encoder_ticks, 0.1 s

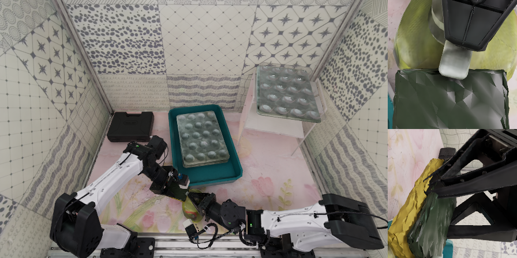R joints 80 77 27 38 25 -82, 141 60 180, 58 79 -21, 16 14 98, 3. L joints -24 79 62 -70 33 84, 174 127 157, -19 -53 -83, -94 34 0, 51. Camera -119 55 884, 64 0 -77, 0 -100 0
2962,2929,2358,2475,2333,1110,3,1772,2942,2749,1257,2421,3009,51

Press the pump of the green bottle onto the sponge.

2954,2942,2353,2420,2327,1106,3,1779,2948,2753,1250,2424,3015,47
